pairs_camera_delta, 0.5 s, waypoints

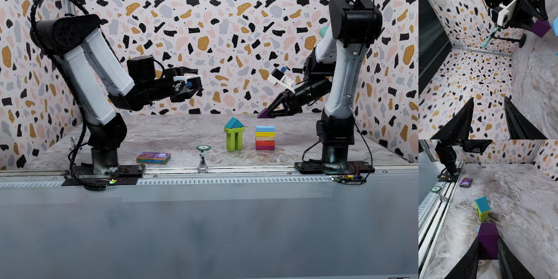R 194 -86 1102, -87 46 19, 5 -31 95, 29. L -42 -187 1080, 78 -31 54, 21 95 24, 50. Camera 347, 0 -96 -28

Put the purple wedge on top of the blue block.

R: position x=-1 y=+14 z=-5 rotation rx=-1.9 ry=-1.4 rz=+1.1 grip=-11 | L: grip=+1
